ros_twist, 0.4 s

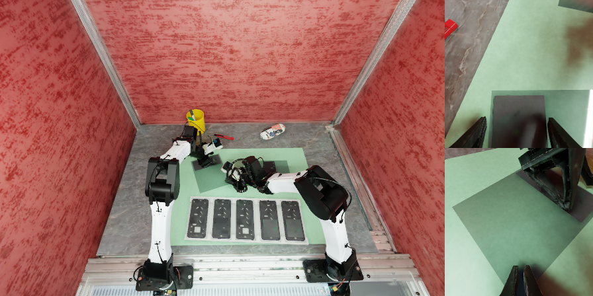R 384 56 19, 35 71 -61, 90 -43 1, 4. L 510 124 25, 20 -62 -76, -96 -28 -3, 66. Camera -86 87 883, 61 -1 -79, -4 -100 -2

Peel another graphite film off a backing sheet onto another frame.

right_twist: {linear: {x: 0.000, y: 0.000, z: 0.000}, angular: {x: 0.00, y: 0.00, z: 0.00}}
right_gripper: {position: 0.004}
left_twist: {linear: {x: 0.000, y: -0.001, z: 0.001}, angular: {x: 0.00, y: 0.00, z: 0.00}}
left_gripper: {position: 0.066}
